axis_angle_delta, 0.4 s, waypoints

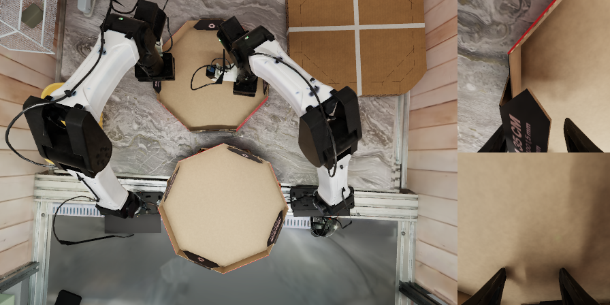R 371 -68 15, -1 -1 -100, 99 -14 0, 60. L 393 191 39, -1 3 -100, 2 -100 -3, 56. Camera 139 -13 739, 2 0 -100, -3 -100 0

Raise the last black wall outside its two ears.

right position: -0.1 0.3 -1.3; rotation: -0.82 0.54 0.16 0.6; gripper: 6.0
left position: 0.0 -0.6 0.1; rotation: -0.91 -0.31 -0.26 1.4; gripper: 5.6
